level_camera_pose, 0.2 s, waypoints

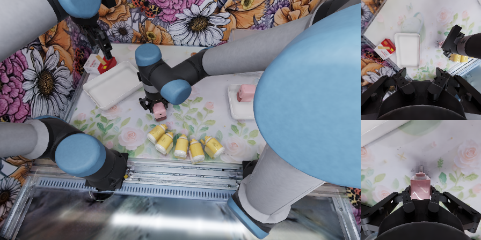R -93 622 389, 0 100 -1, 94 1 33, 51. L -264 385 469, -3 100 -1, 70 1 -71, 85. Camera 689, 0 88 47, 100 0 0
R477656347500600499594501533051 L434596367497600499570501429085

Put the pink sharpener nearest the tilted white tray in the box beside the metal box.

R477653348499600500594501533011
